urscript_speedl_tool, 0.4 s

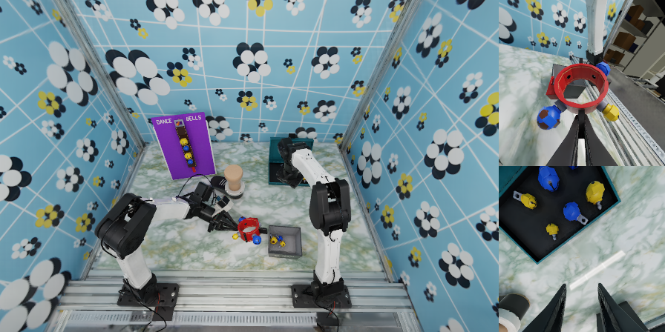R 177 780 526, 10 99 11, 78 -1 -63, 43. L -53 764 317, 90 18 -40, -32 -33 -89, 8. Camera 880, 0 78 63, 100 0 0

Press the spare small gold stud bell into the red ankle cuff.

speedl(in_tool([0.062, -0.061, 0.039, 0.00, 0.15, -0.13]), a=5) # right
rq_move(135) # right
speedl(in_tool([0.000, 0.000, 0.000, 0.00, 0.00, 0.00]), a=5) # left
rq_move(255) # left
